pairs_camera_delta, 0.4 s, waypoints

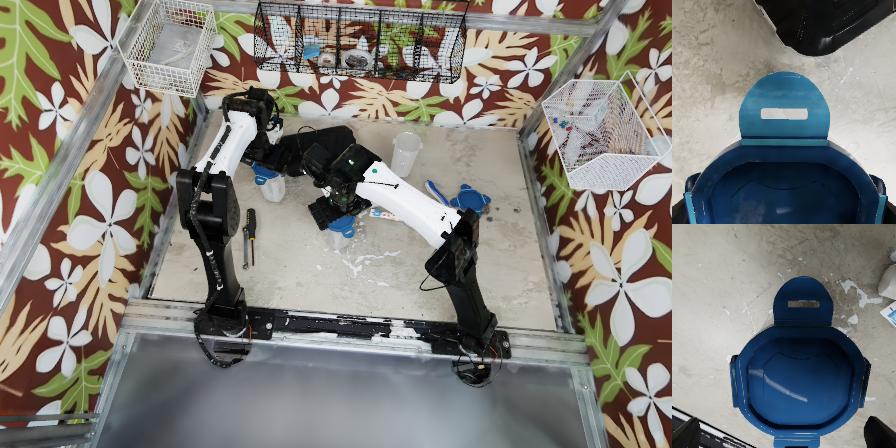R 5 -19 879, -8 35 93, 87 -43 24, 93. L -193 -160 989, 1 34 94, 94 30 -12, 92. Camera 944, 2 -47 -88

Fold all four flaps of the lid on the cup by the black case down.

R: grip=+1 | L: position x=+4 y=-1 z=+4 rotation rx=-0.3 ry=+1.0 rz=-0.5 grip=-5
